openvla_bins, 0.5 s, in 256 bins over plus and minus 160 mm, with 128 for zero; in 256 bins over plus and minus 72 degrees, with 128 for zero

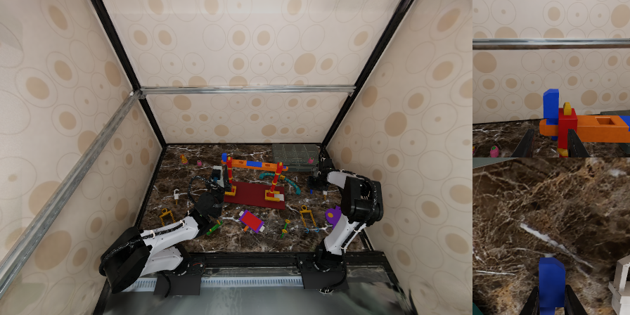R 443 169 996, 7 38 92, 97 19 -15, 19. L -60 48 731, 12 -85 51, 99 10 -7, 28. Camera 897, 0 -65 -76

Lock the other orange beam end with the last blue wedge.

128 129 128 127 128 128 19 128 128 128 128 128 128 80
